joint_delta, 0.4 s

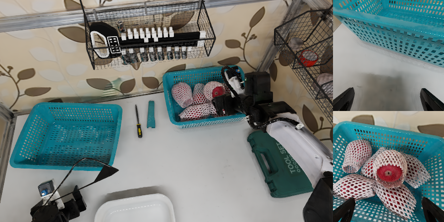R joints -2 112 90 -21 -7 -7, 546 -302 161, 72 10 -68, 14 -99 0, 94. L joints -6 88 19 33 -15 -6, 353 312 49, 82 17 -55, 17 -98 -5, 94. Camera 146 -1 791, 52 -10 -85, -20 -98 0

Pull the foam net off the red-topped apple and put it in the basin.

R505625615507503504500
